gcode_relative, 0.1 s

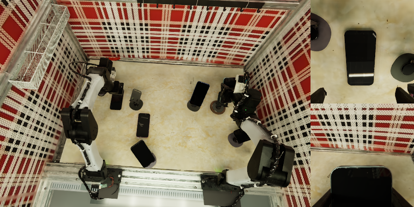R 484 -339 183, 94 14 -31, 13 -99 -3, 71. L 438 303 113, 18 -1 -98, 0 -100 1, 93. Camera 5 40 915, 42 2 -91, 6 -100 1

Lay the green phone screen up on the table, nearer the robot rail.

T1 G91 G1 X-8.6 Y0.5 Z-4.1 A-0.2 B1.3 C-0.4 S46.1
T2 G91 G1 X0.0 Y0.0 Z0.0 A0.0 B0.0 C0.0 S93.5
